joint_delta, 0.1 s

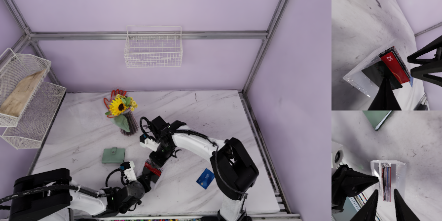R joints 40 102 74 -52 -20 -10, 235 -26 91, -11 37 -92, 77 -55 -31, 29. L joints -71 95 23 34 -34 -81, 192 8 45, 73 -45 -52, 10 -68 72, 0. Camera -115 -65 882, 63 -1 -78, -2 -100 0

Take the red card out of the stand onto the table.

R503528496522502501501 L497492494486515499500
